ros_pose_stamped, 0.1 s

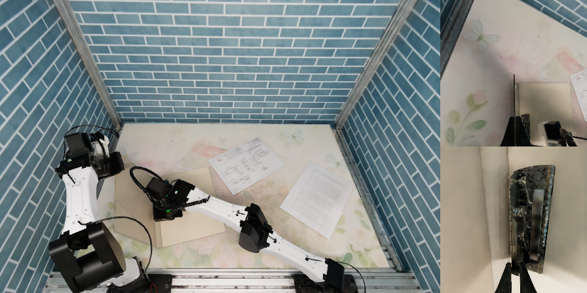R 231 264 24, 6 39 -92, 26 -89 -37, 8. L 346 398 206, 62 -13 -77, 23 -92 33, 3. Camera -130 55 896, 63 -1 -78, 0 -100 1
right_pose: {position: {x: 0.2314, y: 0.2641, z: 0.0237}, orientation: {x: -0.972, y: -0.120, z: -0.057, w: 0.196}}
right_gripper: {position: 0.0078}
left_pose: {position: {x: 0.3462, y: 0.3982, z: 0.2058}, orientation: {x: 0.927, y: 0.164, z: 0.313, w: 0.125}}
left_gripper: {position: 0.0026}

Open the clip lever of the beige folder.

right_pose: {position: {x: 0.2489, y: 0.2726, z: 0.0452}, orientation: {x: -0.964, y: -0.114, z: -0.100, w: 0.220}}
right_gripper: {position: 0.0077}
left_pose: {position: {x: 0.3447, y: 0.3961, z: 0.2052}, orientation: {x: 0.929, y: 0.168, z: 0.303, w: 0.128}}
left_gripper: {position: 0.0000}
